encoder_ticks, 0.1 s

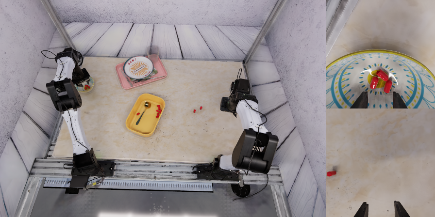R joints -10 80 55 -41 0 -1, 316 -364 122, 41 -7 -91, -17 -99 0, 29. L joints 16 145 131 -71 0 -21, 488 452 51, 10 3 -99, 61 -79 4, 28. Camera -165 -37 951, 48 1 -87, 3 -100 1
1931,2960,2675,1583,2053,2036,29,2233,3693,3543,1239,2050,1814,28

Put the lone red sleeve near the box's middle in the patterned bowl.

1931,2960,2675,1583,2053,2036,30,2231,3690,3581,1182,2047,1804,29
